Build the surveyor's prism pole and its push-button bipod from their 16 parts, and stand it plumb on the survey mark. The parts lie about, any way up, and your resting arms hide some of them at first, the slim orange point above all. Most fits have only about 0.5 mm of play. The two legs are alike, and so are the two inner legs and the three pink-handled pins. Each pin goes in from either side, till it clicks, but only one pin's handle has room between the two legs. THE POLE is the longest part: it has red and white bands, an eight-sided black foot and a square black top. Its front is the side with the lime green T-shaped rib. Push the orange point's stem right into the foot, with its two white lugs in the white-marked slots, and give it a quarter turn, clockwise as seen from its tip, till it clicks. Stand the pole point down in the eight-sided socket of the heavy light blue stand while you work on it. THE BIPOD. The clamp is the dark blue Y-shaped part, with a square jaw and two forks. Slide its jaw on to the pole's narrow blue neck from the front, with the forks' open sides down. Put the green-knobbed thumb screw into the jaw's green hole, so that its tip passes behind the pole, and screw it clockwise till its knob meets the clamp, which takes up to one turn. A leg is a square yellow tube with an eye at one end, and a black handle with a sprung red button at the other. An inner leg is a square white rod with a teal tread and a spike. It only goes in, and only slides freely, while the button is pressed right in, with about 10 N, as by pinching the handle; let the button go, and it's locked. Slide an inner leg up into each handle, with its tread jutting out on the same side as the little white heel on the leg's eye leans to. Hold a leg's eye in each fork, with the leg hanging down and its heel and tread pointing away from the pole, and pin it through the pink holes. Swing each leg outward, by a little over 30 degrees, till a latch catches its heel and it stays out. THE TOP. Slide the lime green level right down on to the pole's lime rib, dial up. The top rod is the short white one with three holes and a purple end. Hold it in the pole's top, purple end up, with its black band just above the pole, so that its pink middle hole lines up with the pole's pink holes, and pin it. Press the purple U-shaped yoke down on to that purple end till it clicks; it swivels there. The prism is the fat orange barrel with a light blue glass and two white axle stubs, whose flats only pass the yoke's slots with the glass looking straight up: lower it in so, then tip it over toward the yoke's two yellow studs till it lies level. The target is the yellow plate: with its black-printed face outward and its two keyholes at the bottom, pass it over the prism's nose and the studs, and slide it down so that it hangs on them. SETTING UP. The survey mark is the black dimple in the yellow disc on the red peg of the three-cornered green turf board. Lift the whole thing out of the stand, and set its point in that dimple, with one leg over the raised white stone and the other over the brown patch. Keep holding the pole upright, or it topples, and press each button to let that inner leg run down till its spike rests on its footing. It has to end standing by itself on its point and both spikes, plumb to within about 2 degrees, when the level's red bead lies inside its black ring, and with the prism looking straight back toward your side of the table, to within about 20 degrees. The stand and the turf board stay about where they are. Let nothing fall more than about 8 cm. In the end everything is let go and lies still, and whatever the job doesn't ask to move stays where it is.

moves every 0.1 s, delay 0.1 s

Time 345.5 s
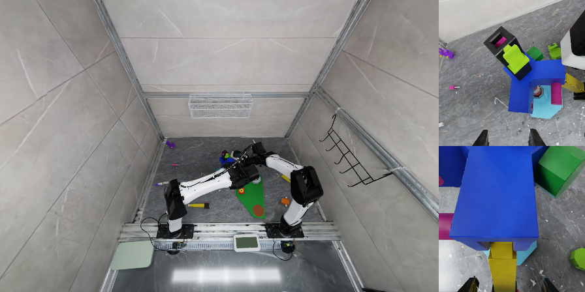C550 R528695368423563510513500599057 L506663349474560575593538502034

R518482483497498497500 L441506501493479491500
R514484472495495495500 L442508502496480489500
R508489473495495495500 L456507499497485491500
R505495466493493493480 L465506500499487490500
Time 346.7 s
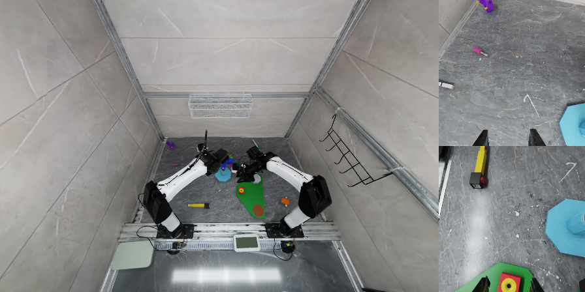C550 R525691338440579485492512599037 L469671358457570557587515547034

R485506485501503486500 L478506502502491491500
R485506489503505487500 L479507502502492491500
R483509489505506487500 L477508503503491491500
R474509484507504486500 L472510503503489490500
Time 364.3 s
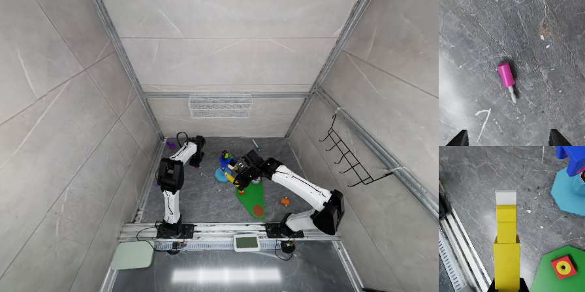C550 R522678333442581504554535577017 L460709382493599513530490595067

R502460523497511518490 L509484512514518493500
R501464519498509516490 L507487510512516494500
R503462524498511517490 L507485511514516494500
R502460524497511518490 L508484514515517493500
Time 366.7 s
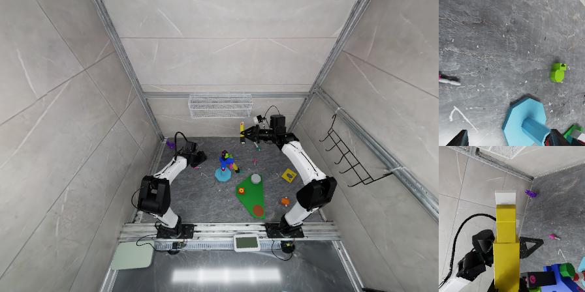C550 R531637386412530536539590521017 L472695381536580549582448524067

R478493507496496507490 L505476516521511499500
R481489505499497506490 L504477515519509499500
R484489504501497506490 L504478515518508499500
R487491503501497505490 L503478515517507499500
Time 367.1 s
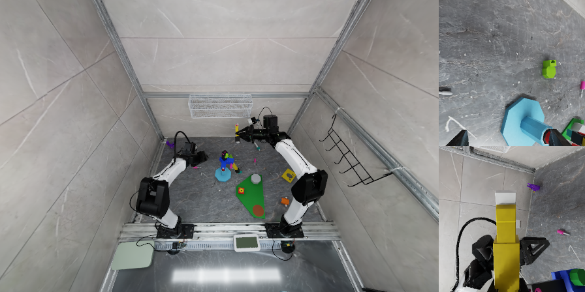C550 R524641390409529531534593511017 L474693381540575553584447511067

R488492503501497504490 L502479514516506498500
R489492503502498504490 L502480514515505498500
R489491502502498504490 L502480513515504498500
R489491501503497504490 L502479513515504498500
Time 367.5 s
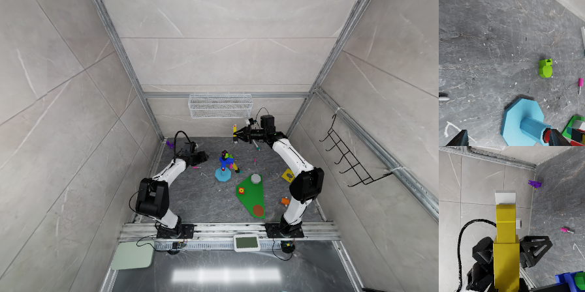C550 R522643391409529529532594508017 L474692382542573554585447506067

R490491502503497503490 L502479513514504498500
R493490502504498503490 L502479513514504498500
R495488501504498503490 L501480513513503498500
R496486499505498503490 L501481513512503498500
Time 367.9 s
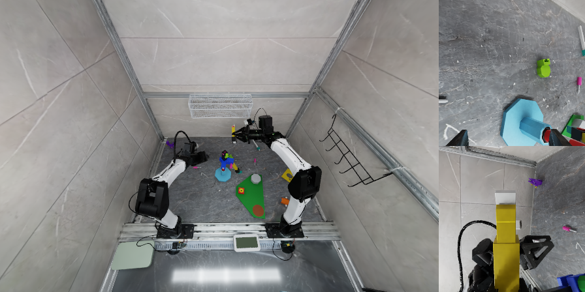C550 R520644392408529528532595506017 L474692382543572555585447504067

R496486499506498503490 L500482513512502498500
R496486499506498502490 L500481513512502498500
R496486499506498502490 L500483512511502498500
R497488499505498502490 L501485511509501498500
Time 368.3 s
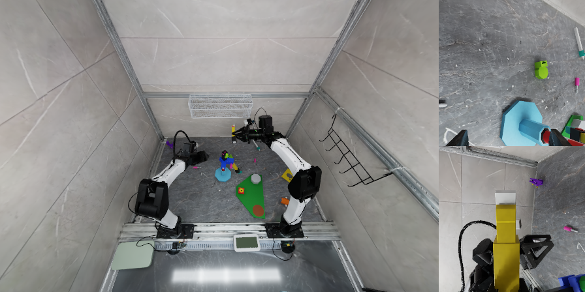C550 R520643392408528527531595506017 L474690382544570557584446501067

R498491499504499502490 L502490509507501499500
R499496499 L502494506504500499500
L501497503
hold
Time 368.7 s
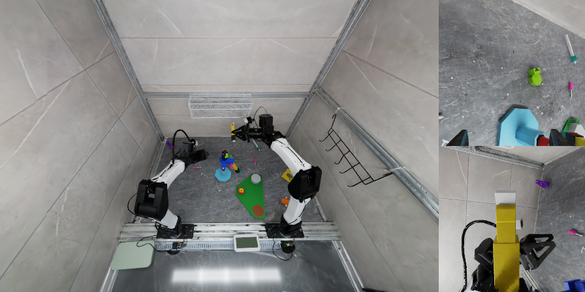C550 R519640392407525528529595511017 L474687385545565561584445496067

R501501498
R501502499
R501502499
R501502499
R501502498
R501501499
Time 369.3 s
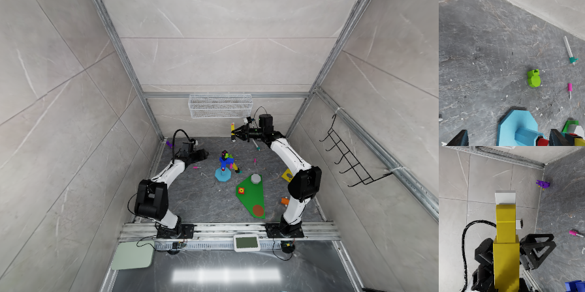C550 R519641392407525527529595511017 L474687385546565561584445496067

hold
R501497499
R501498499
R501498499
R501498499
R501498499
R501498499
hold
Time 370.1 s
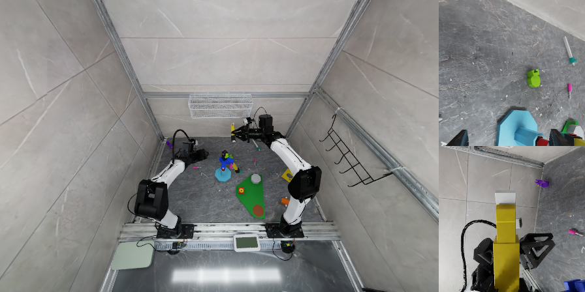C550 R519641391407525527529595510017 L474687385546565561583445496067

R489509504495499501490 L501498500504504501500
R478519510489497502490 L503495500508507502500
R470525514485496502490 L505492500512510503500
R464533520483496502490 L507485503516512503500
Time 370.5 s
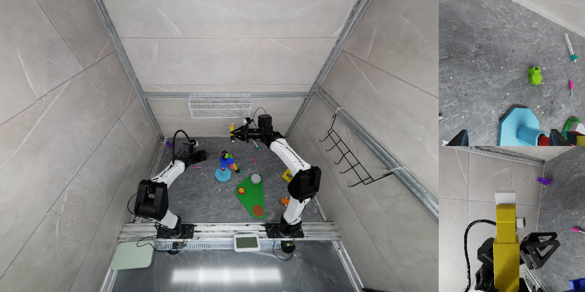C550 R515642392406525524527596506017 L475688384547565560584446492067

R464538520480496502490 L508481505519513503500
R470533517482496502490 L507481506519512503500
R475526513485496502490 L508480505521514504500
R479521511487497502490 L508478505523515504500
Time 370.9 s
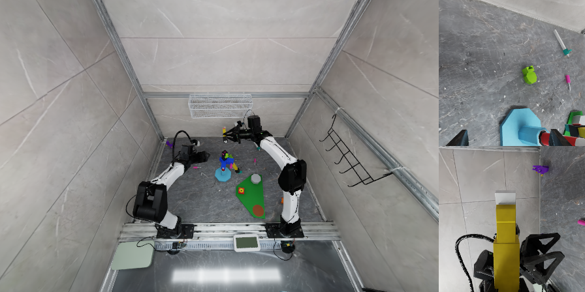C550 R505651397405527517526596491017 L477686384552558563584451477067

R486515507491498502490 L509476505526516505500
R490513505493498501490 L510474505527516505500
R494511504495498500490 L511473506528516506500
R495511505497498500490 L511472506529516506500
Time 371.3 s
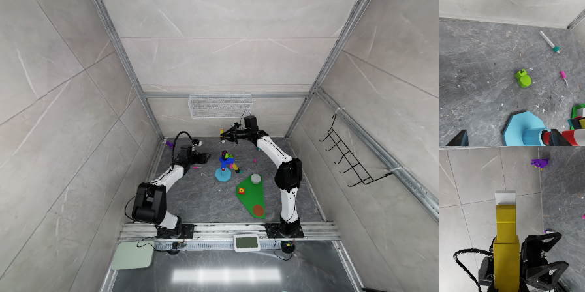C550 R503652397405526515524596486017 L479684384557550565582459459067

R495512505497499500490 L510473505530516506500
R496513505497499500490 L510473504530515507500
R496512504 L510473504530515507500
R497507503 L510472504531514507500
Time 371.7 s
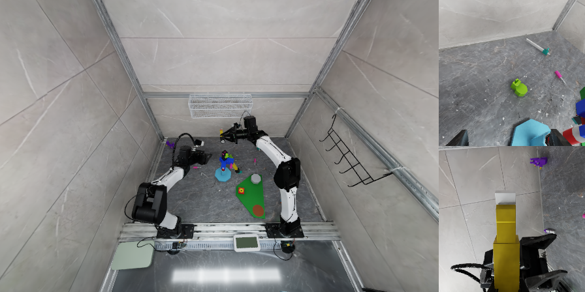C550 R502655398405527514525595483017 L481679384565537567576477439067

R498500501 L510474503531514507500
R499495500 L509477502530513508500
R499494499 L509478503530513508500
R500496500 L509480503529512508500
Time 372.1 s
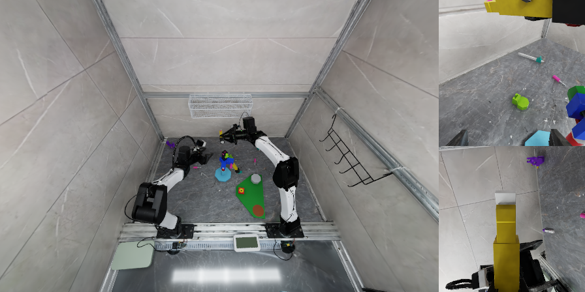C550 R502656398405527513525595483017 L484673384570526567570496428067

R500497500 L509483503529511508500
R501498500 L509487502528511508500
R501498500 L509488502528510509500
L509488502528510509500
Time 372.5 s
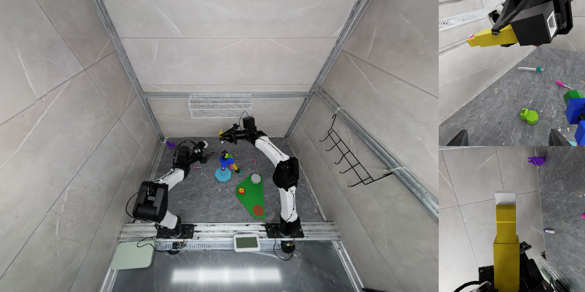C550 R502655398405527513524596483017 L486668384575515564561519424067

L509487502529509509500
L509488502529509508500
L508488502528508508500
L508488501528508508500
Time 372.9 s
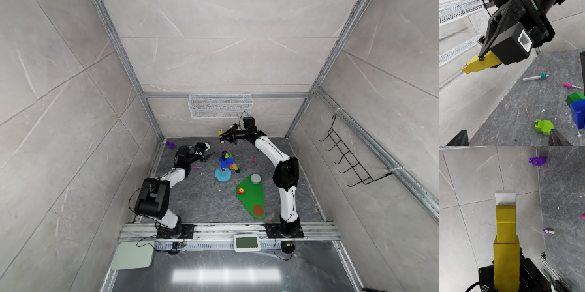C550 R502655398405527513524596484017 L488665384580505560553542426067

L508487501529507509500
L508486501530507508500
L508485502530507508500
L509484503530506508500
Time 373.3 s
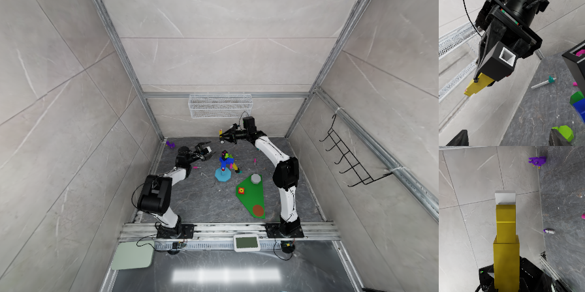C550 R502655398405527513524596484017 L490662384584498555544563436067

L509482503531506508500
L509481503531505508500
L508484503529505507500
L508487503527504507500
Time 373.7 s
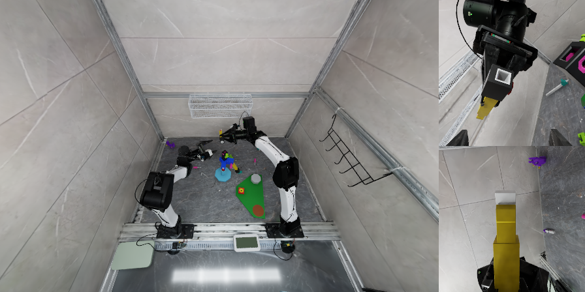C550 R502655398405527513524596484017 L493657383588490547534583455067

L506490503522503505500
L506491503521503505500
L506491503521503505500
L505494504517502504500
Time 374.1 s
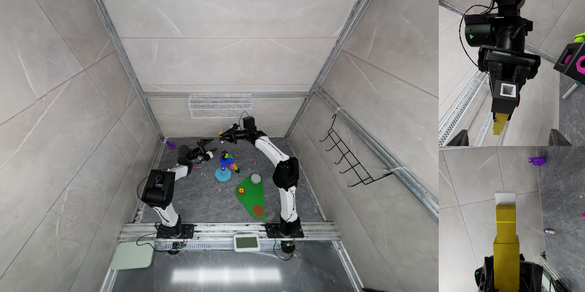C550 R502655398405527513524596483017 L494654383590485542528592472067

L504496504514501503500
L504498505511501503500
L504499506508501502500
L503500506505501501500
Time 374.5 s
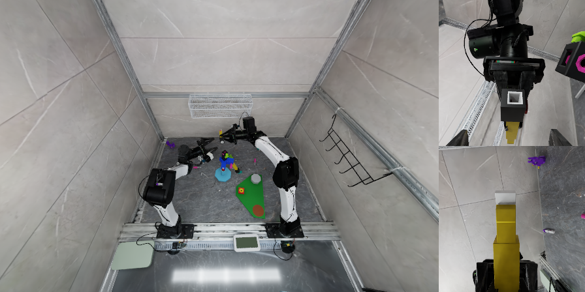C550 R502656398405527513524595483017 L495653383591483539526595482067

L503502506
L503504506
L502504507
L502504507
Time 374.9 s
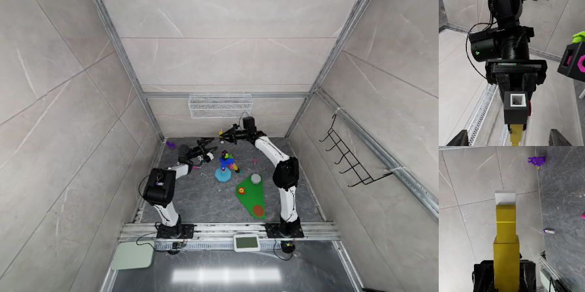C550 R502656398405527513524595483017 L495652383591482538525596485067

L502503505
L501502502
L501500501
hold
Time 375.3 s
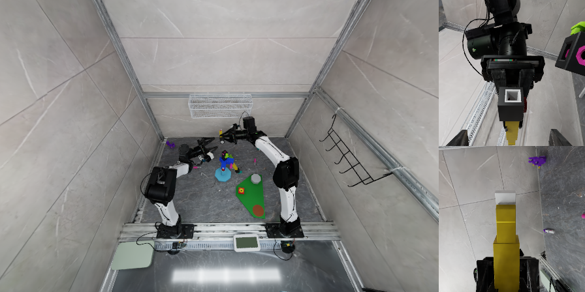C550 R502655398405527513524596484017 L495653384591482538525596485067

hold
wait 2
L503500500
L505499501
L509498504
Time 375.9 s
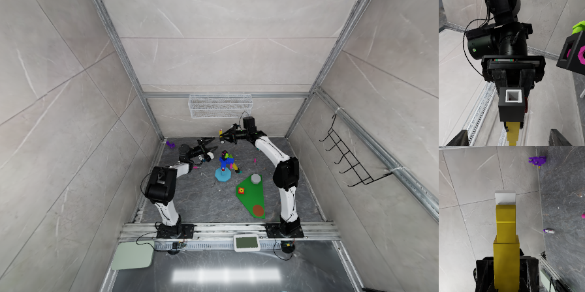C550 R502655398405527513524596484017 L496653384591482537525596486067

L512498507
L514500509
L514502511496498501500
L509504510496498501500
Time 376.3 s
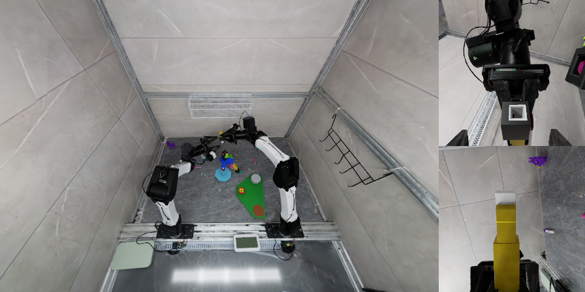C550 R502655398405527513524596484017 L500651385592481535524596488067

L507504510496497501500
L506505510496497500500
L507505509496497500500
L507504509496498500500
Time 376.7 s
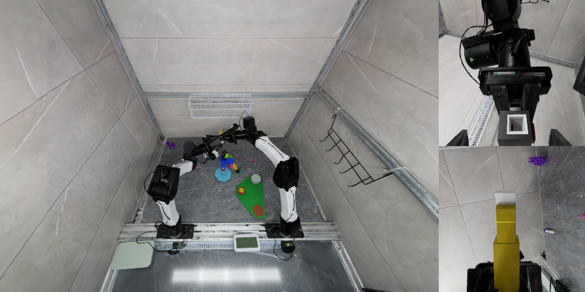C550 R502655398405527513524596484017 L503651386592482535524596487067

L506503508497498500500
L506502509497498500500
L504503507497497500500
L502504506496497500500
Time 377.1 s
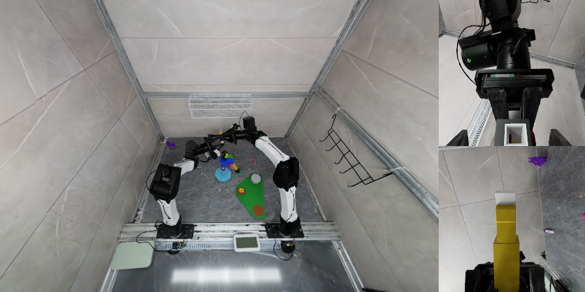C550 R502655398405527513524596484017 L505650387592482535524596487067

L500504505497498500500
L499504505497498500500
L499503504497498500500
L499503504497498500500
